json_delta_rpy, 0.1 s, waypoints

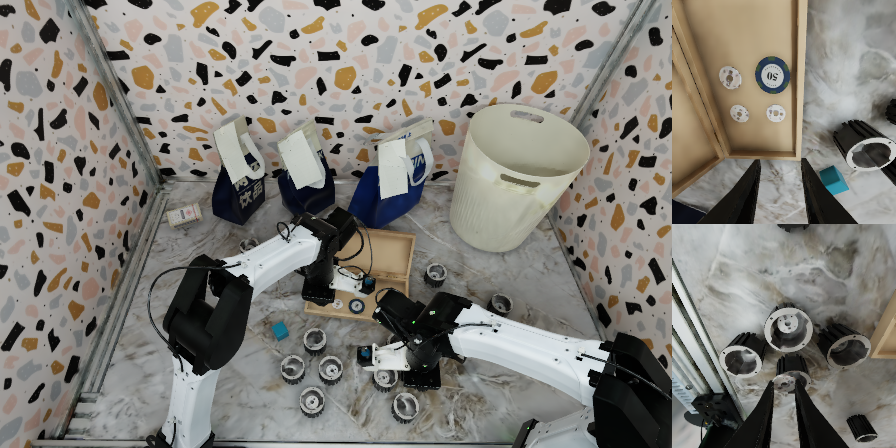R 156 -111 72, 1 0 -100, 100 -7 1, 23. L 335 70 65, 6 -5 -100, -99 13 -7, 42. Camera -109 53 868, 63 -1 -78, 0 -100 2

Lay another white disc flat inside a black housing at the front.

{"right": {"position": {"x": -24.1, "y": 6.7, "z": 5.9}, "rotation": {"roll": 2.2, "pitch": -0.9, "yaw": -2.8}, "grip": 0.14}, "left": {"position": {"x": 11.5, "y": -19.9, "z": -2.7}, "rotation": {"roll": 1.5, "pitch": -0.4, "yaw": 0.7}, "grip": 0.46}}
